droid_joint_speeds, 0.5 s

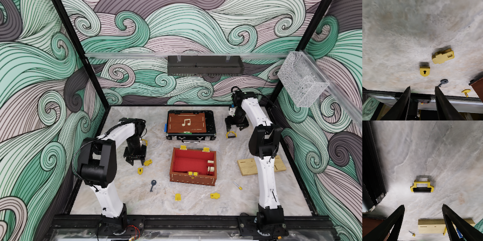R joints 5 146 140 -86 0 -1, 480 -263 72, -1 0 -100, 11 -99 0, 73. L joints -8 105 73 -73 1 -12, 264 264 72, -24 2 -97, 6 -100 -4, 46. Camera -139 40 871, 65 1 -76, 0 -100 0

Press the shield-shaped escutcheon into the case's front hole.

[0.00, 0.00, 0.00, 0.00, 0.00, 0.00, 0.20, 0.00, 0.01, -0.01, 0.02, 0.00, 0.01, 0.52]
